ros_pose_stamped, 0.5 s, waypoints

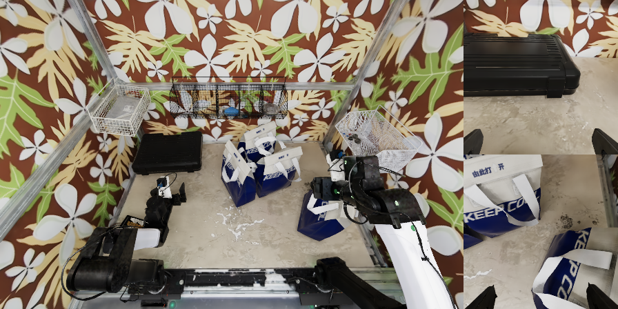R 233 -286 308, 66 1 -75, 1 -100 0, 79. L 349 294 125, 98 0 -20, 1 -100 3, 94. Camera -97 26 839, 66 0 -75, -1 -100 -1
right_pose: {position: {x: 0.2334, y: -0.2859, z: 0.3082}, orientation: {x: -0.935, y: -0.004, z: -0.354, w: 0.004}}
right_gripper: {position: 0.0788}
left_pose: {position: {x: 0.3493, y: 0.2944, z: 0.1247}, orientation: {x: 0.775, y: 0.012, z: 0.632, w: 0.010}}
left_gripper: {position: 0.0942}

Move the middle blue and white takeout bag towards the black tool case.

right_pose: {position: {x: 0.2646, y: -0.1007, z: 0.2581}, orientation: {x: -0.813, y: -0.163, z: -0.549, w: 0.104}}
right_gripper: {position: 0.0798}
left_pose: {position: {x: 0.3494, y: 0.2944, z: 0.1249}, orientation: {x: 0.775, y: 0.012, z: 0.632, w: 0.010}}
